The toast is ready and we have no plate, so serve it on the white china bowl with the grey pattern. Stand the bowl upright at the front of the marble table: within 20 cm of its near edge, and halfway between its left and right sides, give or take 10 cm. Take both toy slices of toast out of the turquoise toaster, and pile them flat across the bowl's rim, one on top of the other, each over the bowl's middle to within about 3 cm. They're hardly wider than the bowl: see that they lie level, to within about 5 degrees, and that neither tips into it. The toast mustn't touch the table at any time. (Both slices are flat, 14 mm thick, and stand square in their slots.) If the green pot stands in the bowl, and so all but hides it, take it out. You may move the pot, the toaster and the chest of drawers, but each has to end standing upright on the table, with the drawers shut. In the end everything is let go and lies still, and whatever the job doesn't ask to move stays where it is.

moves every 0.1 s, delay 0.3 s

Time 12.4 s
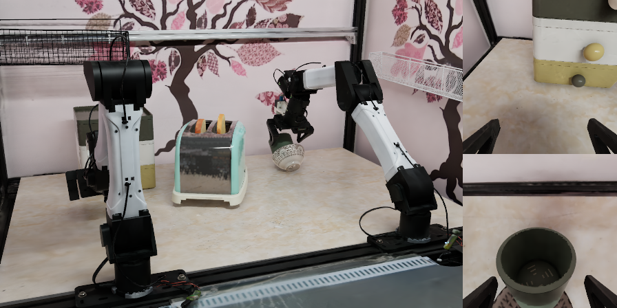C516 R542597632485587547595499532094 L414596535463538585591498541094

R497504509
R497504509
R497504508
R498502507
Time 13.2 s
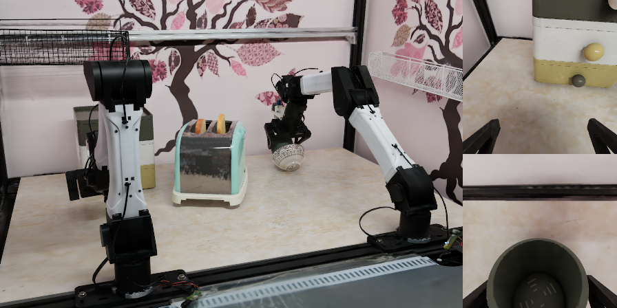C516 R541601635485587548595499532094 L414596535463538585591498541094

R499497504502500501460
R499498503502500501460
R499499503501500501460
R500500502501500500460
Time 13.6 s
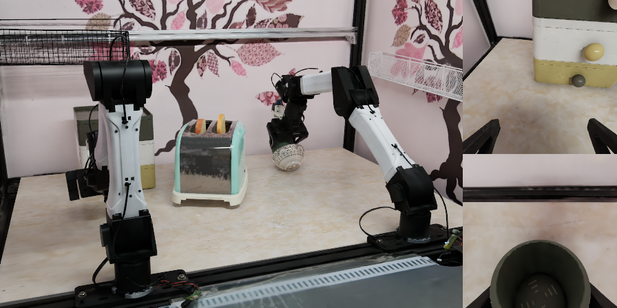C516 R541600635484586548595499532076 L414596535463538585591498541094

hold
hold
hold
hold
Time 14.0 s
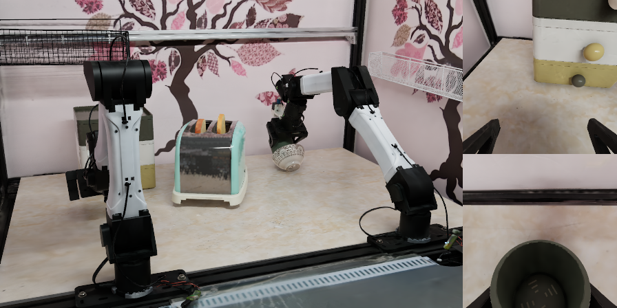C516 R540600636484585550595499532075 L414596535463538585591498541094

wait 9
R502486498503500501490
R503471498506500502490
R513455499513501504490
R523442500519503506490
R533440505525504507490
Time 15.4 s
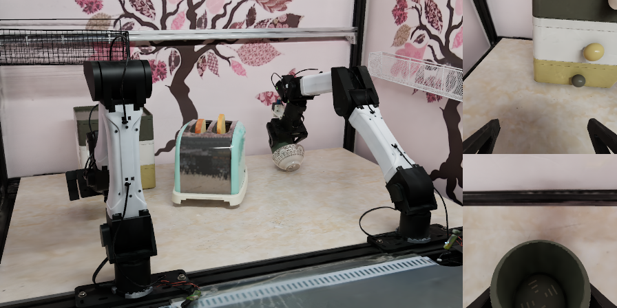C516 R541600636484585551595499532075 L414596535463538585591498541094

R542440517531506508490
R533448522528505507490
R533456522529505506490
R532459520530505506490
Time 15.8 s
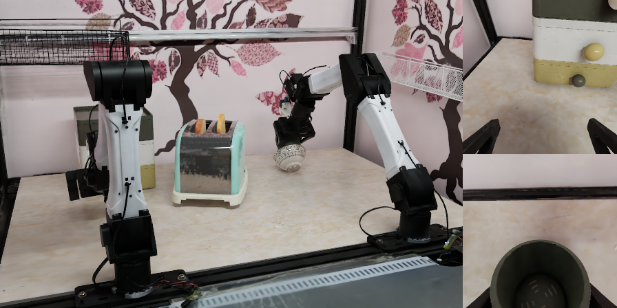C516 R549595632483579560596499528075 L414596535463538585591498541094

R527460514526504505490
R532455517529504506490
R537451520532505506490
R531454515529504505490
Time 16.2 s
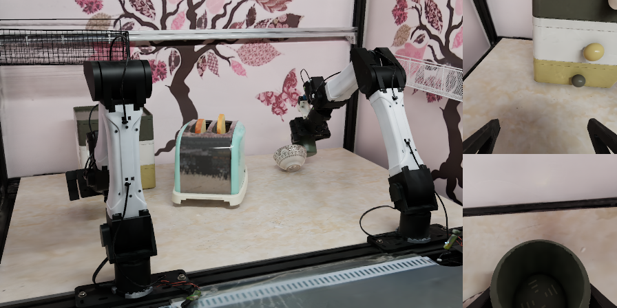C516 R559596634484569571597498523075 L414596535463538585591498541094

R532459515529504505490
R531462514532503506490
R525464511528502505490
R525472510527503504490
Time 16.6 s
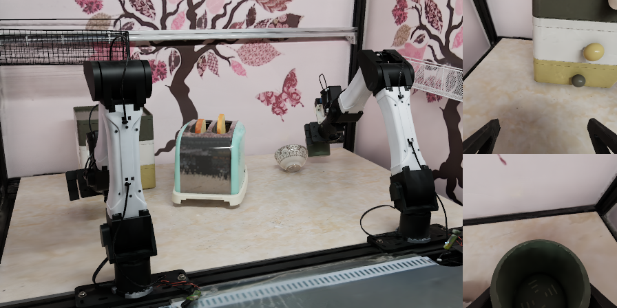C516 R572596637489553584599498514075 L414596535463538585591498541094

R521479511527503504490
R513487508521501503490
R510497505514500502490
R507494504511499502490
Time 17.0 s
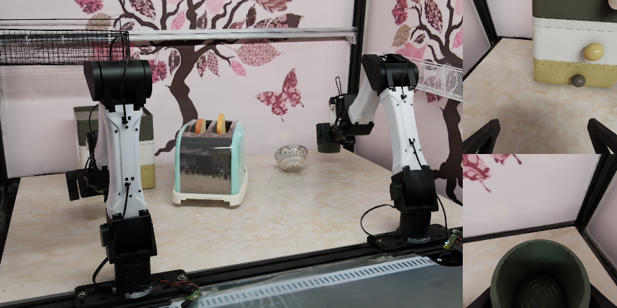C516 R581593639491532594600500509075 L414596535463538585591498541094

R506492504510499502490
R505493503508499501490
R503497502505499501490
R502498501505499501490
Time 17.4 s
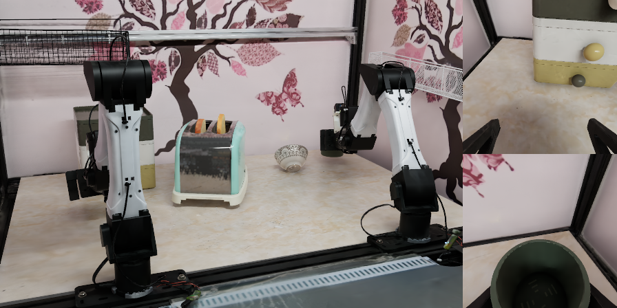C516 R583597640492525597600500508075 L414596535463538585591498541094

R501500501504499501490
R502502501504498500490
R502503501503499500490
R502502501503499500490
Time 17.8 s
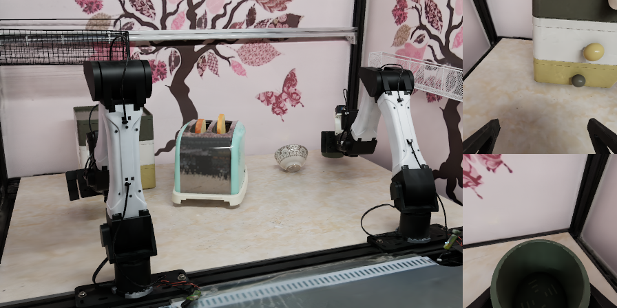C516 R584599640492523597600500508075 L414596535463538585591498541094

R502499501503499501490
R502496501503499501490
R502494501504499501490
R502493501504499500490
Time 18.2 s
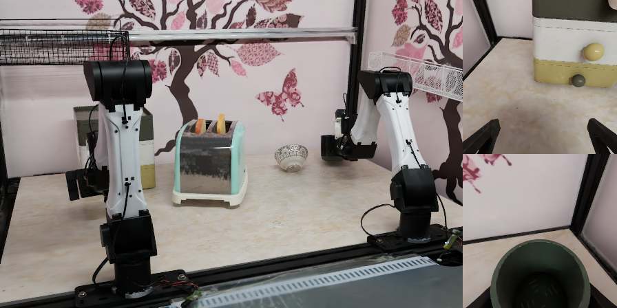C516 R584602640492523597600500508075 L414596535463538585591498541094

R502494501503499500490
R502495500
R502495500
R501496500
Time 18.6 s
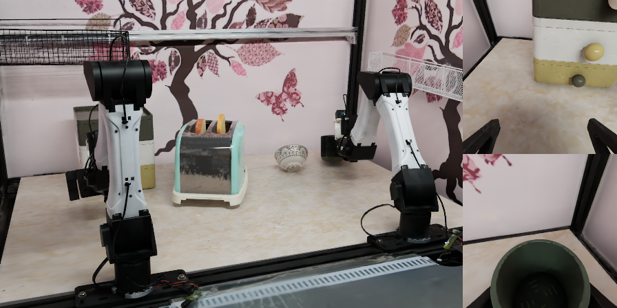C516 R584601640492522597600501508075 L414596535463538585591498541094

R500497500
R499498500
hold
hold
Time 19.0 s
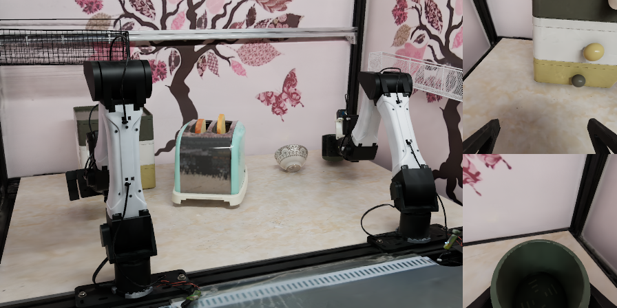C516 R584601640491521597600501509075 L414596535463538585591498541094

hold
R500502500
R500506500
R500509500
R500512500
R500511500499500500514
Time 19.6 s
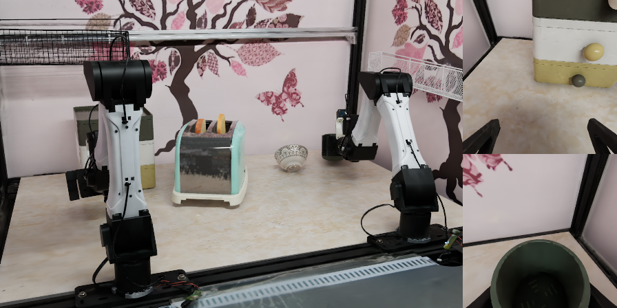C516 R584600641491520598600501509075 L414596535463538585591498541094

R500507500500500500509
R500503500500500500508
R500503500
R500505500
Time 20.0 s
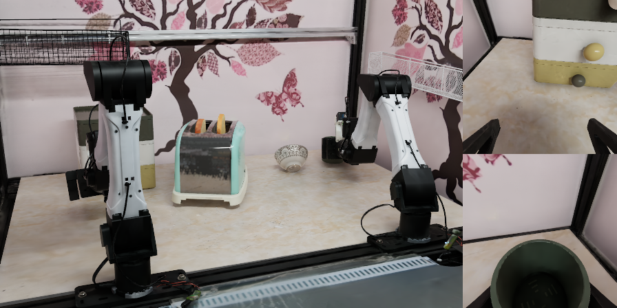C516 R584603640491520598600501509085 L414596535463538585591498541094

R500505500
R500505500
R500504500499500500510
R500502500499500500510
R500501500500500500506
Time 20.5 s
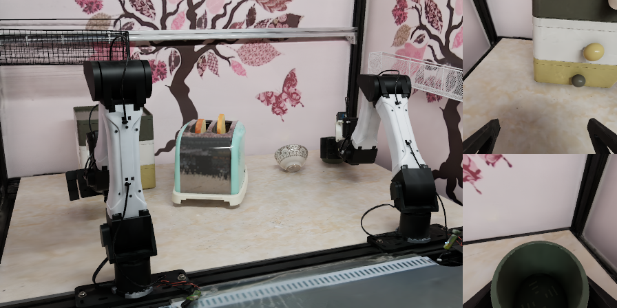C516 R584603640491520598600501509084 L414596535463538585591498541094

hold
hold
hold
R500488493498500500500
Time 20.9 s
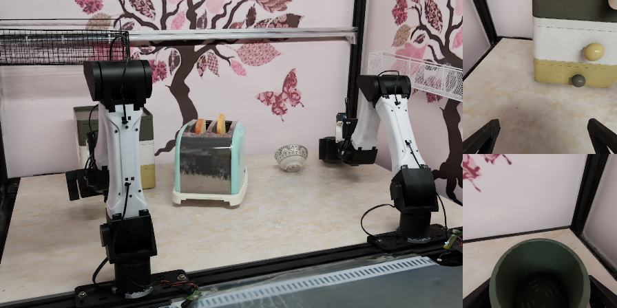C516 R584603640491520598600501509094 L414596535463538585591498541094

R501477487495500500500
R499463478492500499500
R497442476493500499500
R489442479490500499492
R482459481484501499492
R471483482476501498485
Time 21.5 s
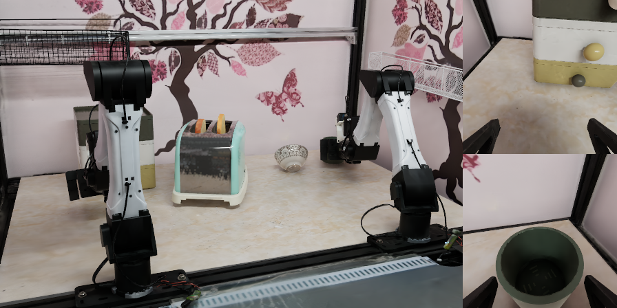C516 R585598635491528596600501509094 L414596535463538585591498541094

R464495483471501498489
R464495481470503498484
R467491479470504498489
R470490476471505498484
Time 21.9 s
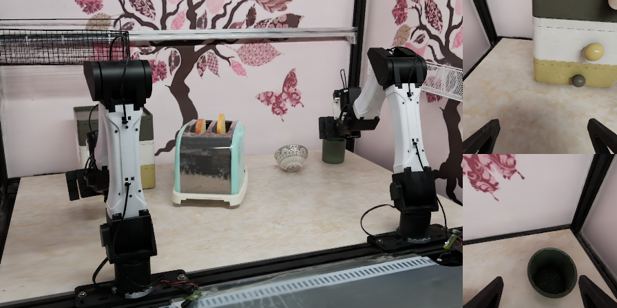C516 R579587632490539592599500511079 L414596535463538585591498541094

R471491474471506498489
R471499472470506497484
R473510471469505496490
R483520472473505496495
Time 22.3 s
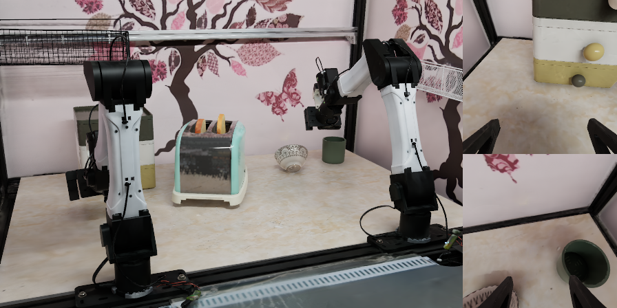C516 R564581629491562578599501511056 L414596535463538585591498541094

R489523471475505495490
R492518474478505495490
R489508480482504496494
R488503481485503497500
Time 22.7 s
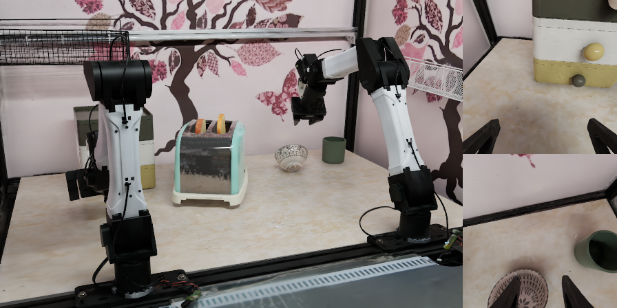C516 R555582625493578562600501510042 L414596535463538585591498541094

R493502482488503497500
R495503483489503497493
R495503484490503498493
R494503486491503498500
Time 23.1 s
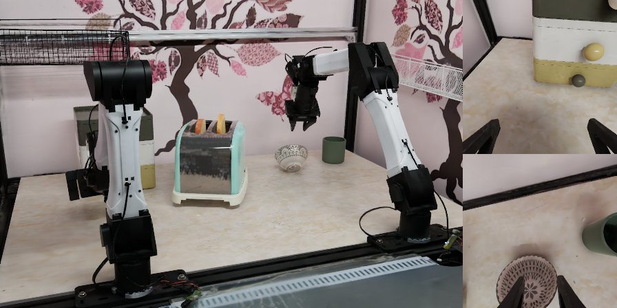C516 R551584623495586551600500508037 L414596535463538585591498541094

R492502486491502498500
R491501486492502498500
R493500487493501498500
R496500487494501499500
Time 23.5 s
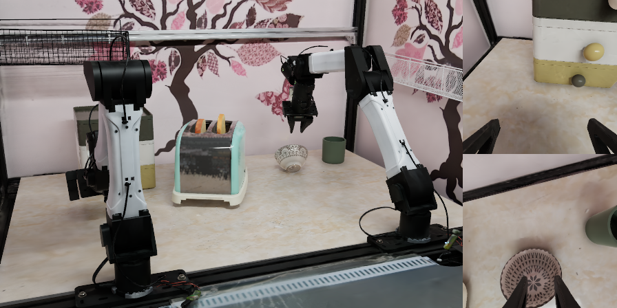C516 R549585621497589545600500507030 L414596535463538585591498541094

R499499489496501499500
R499498491497501499500
R499498492497501499500
R499497493
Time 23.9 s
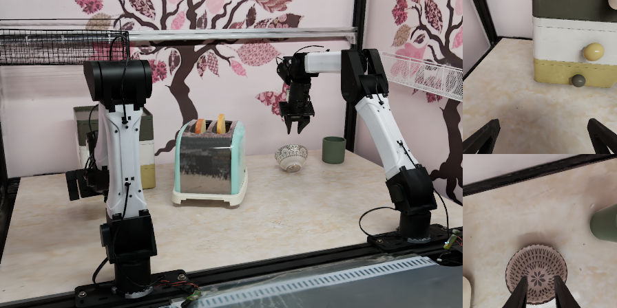C516 R548586620498591542600499507030 L414596535463538585591498541094

R498497494
R499499496
R500501497
hold
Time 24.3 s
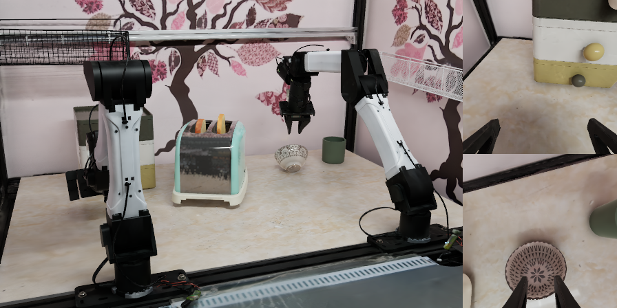C516 R548585619498591541600499506030 L414596535463538585591498541094

hold
hold
hold
hold
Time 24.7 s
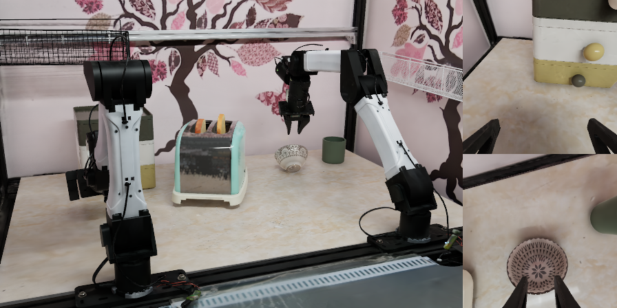C516 R547585617499592539600499506030 L414596535463538585591498541094

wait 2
R499511500
R498523499
R498531495
R496529492
R495510490505500502500
R495494488507500503500
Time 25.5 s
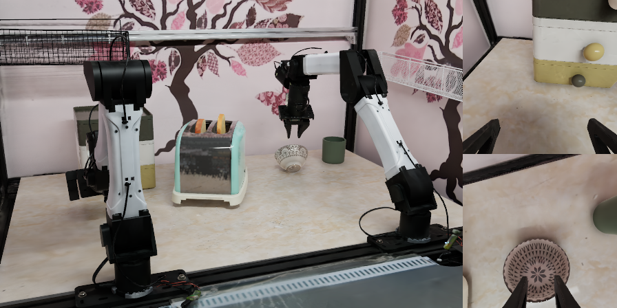C516 R548593616501593536600497506030 L414596535463538585591498541094

R496480487508501504500
R497472488509501505500
R498475487508501504500
R500482484506501503500
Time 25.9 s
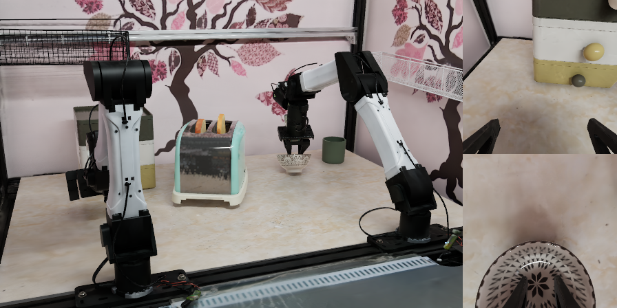C516 R548603610502594533600495507030 L414596535463538585591498541094

R500488483505500502500
R500489483504500502500
R504483487505497504500
R507476492506494505500
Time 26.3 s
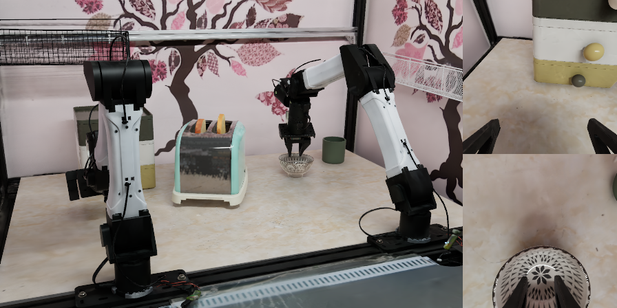C516 R548601605501593536600497506030 L414596535463538585591498541094

R512469496507489508500
R515466500507484509500
R520473505506482510500
R518481508506481509500
